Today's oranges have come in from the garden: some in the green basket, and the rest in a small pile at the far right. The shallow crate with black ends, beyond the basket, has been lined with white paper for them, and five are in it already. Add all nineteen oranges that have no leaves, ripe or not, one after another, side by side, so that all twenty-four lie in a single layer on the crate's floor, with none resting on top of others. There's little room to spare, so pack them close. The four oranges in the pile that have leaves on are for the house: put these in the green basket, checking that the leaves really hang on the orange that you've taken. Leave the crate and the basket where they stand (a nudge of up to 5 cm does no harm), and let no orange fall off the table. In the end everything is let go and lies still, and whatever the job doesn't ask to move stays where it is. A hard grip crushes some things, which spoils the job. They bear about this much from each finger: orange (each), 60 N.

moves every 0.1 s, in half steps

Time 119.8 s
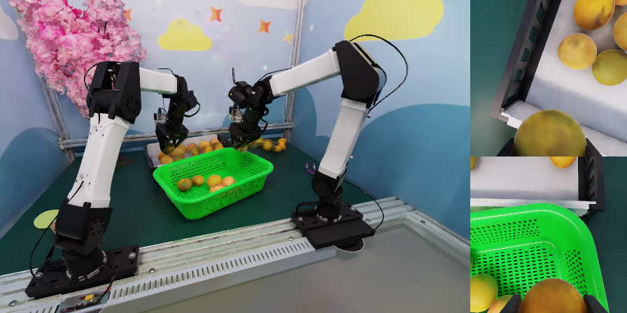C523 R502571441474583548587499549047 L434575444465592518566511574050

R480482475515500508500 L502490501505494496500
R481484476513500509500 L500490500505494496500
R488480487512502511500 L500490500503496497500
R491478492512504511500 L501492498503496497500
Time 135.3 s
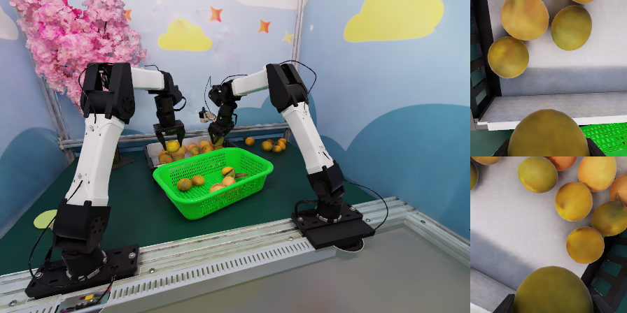C523 R479580478473591532550485585055 L439576446501599513588493546055

R482456482507496510500 L507496508505500496500
R482454482509496510500 L506496507505500496500
R480454481509496510500 L506496507
R480454481509496510500 L506496507
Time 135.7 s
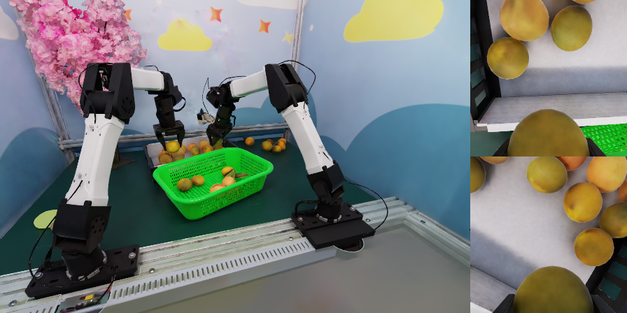C523 R477581475473591532549485586055 L438576446502599513588493546055

R483452484507498510500 L506494507
R488450489507498510500 L506494507
R492448494507498510500 L505494503
R494450495509498510500 L503492503
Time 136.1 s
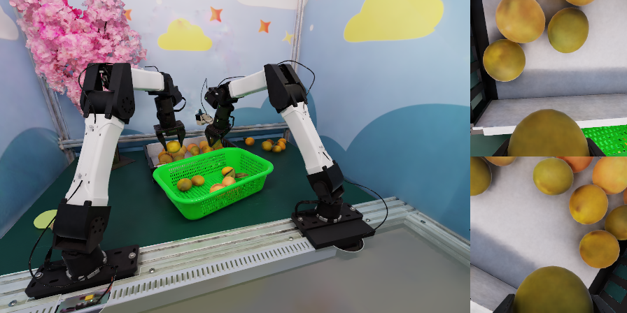C523 R476581474472591532549485586055 L439577447503599514588491546055

R494450495509498510500 L502492501
R494450495507498510500 L502490499
R493452496507498508500 L502490499
R493464498506498507500 L502490499
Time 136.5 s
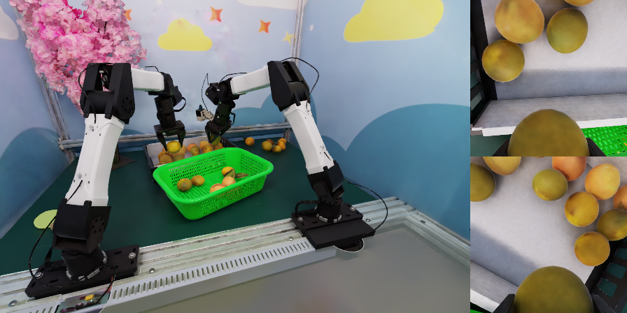C523 R476576474470589535550484585055 L439577447503599514588491546055

R495484497 L500492500
L500492500
R500506500 L500492500
R502508499 L500492500
R502506499 L500492500
R502506499 L500492500
R502506499 L500492500
R502506499 L500492500
